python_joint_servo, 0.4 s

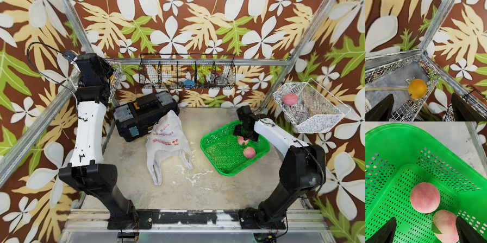R joints 9 104 82 -53 21 30, 399 -306 119, 29 -31 -90, -44 -89 16, 78. L joints 8 104 124 -29 -23 -32, 503 441 482, 85 51 -14, 51 -72 48, 76. Camera -50 65 802, 63 0 -77, 0 -100 0
right.servo_j([0.150, 1.815, 1.438, -0.917, 0.363, 0.515])
right.gripper.move(0.078)
left.servo_j([0.136, 1.810, 2.157, -0.502, -0.397, -0.567])
left.gripper.move(0.076)

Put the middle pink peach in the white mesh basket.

right.servo_j([0.162, 1.789, 1.366, -0.874, 0.364, 0.537])
